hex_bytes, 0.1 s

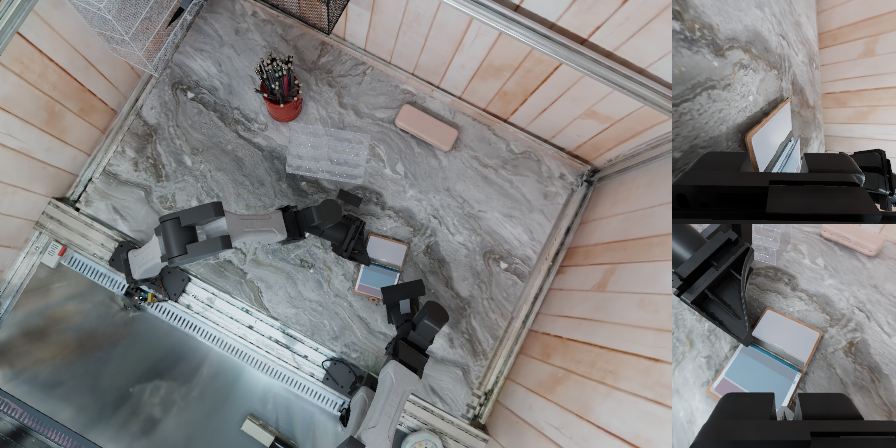R 148 1160 -24, -14 69 71, 98 -2 21, 0. L 73 1157 57, 85 43 -30, 33 -88 -33, 15. Camera 1182, 0 99 13, 100 0 0

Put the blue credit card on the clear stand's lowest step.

8008008007F580080BFFF800800800800800800CC2
